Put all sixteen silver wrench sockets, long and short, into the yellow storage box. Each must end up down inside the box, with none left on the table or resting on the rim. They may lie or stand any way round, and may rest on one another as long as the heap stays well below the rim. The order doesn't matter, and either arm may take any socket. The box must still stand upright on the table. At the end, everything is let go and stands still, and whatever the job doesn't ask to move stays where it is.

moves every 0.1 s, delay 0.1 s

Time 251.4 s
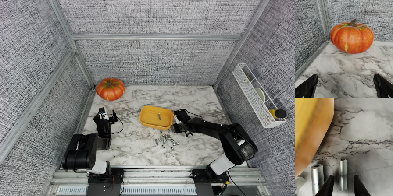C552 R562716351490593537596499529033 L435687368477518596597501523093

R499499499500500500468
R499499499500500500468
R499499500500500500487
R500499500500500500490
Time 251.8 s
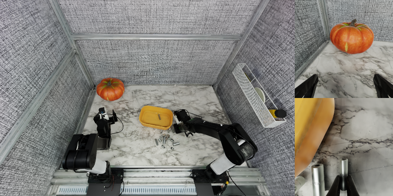C552 R561716351490593536596499529011 L435687368477518596597501523093

R500499500500500500490
R500499500500500500490
R500489500
R500479500
R500460501502500501490
R498444504504499502490
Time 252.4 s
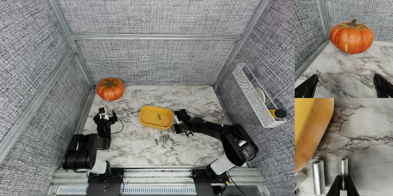C552 R562714350490593535596499529011 L435687368477518596597501523093

R493440506505499502490
R490445506504499501490
R481464508502499500490
R473479512501499499490
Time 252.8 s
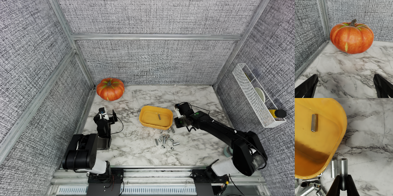C552 R558695353486590541595501530011 L435687368477518596597501523093

R479490511
R476501517501501498490
R475505520502502499490
R474504522504502499490
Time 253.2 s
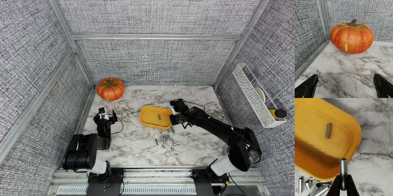C552 R549691355485590540595501533011 L435687368477518596597501523093

R470506525505502501490
R468508529507502501490
R472507528507502502490
R471512528507502502490
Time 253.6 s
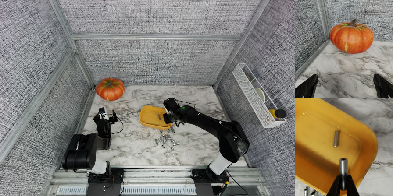C552 R540695359486590540594500533011 L435687368477518596597501523093

R471515529508502502490
R473513528508502502490
R475518527508502502490
R479518525507502503490
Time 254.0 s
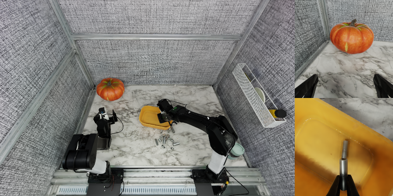C552 R533701364486589542594499534011 L435687368477518596597501523093

R480518525507502503490
R482515523507502503490
R484512520507501502490
R487509519507501502490
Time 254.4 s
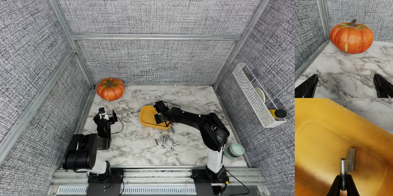C552 R528709367485589544594499533011 L435687368477518596597501523093

R489508518506501502490
R492507516505502502490
R493507515505502501490
R493507514505501501490
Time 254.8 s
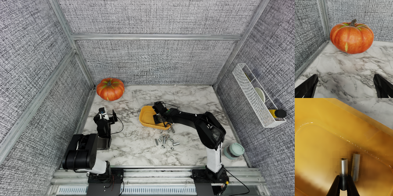C552 R526712369484588545594500533011 L435687368477518596597501523093

R493507514505501501490
R493507513504501501490
R494505512504501501490
R495502512504501501490
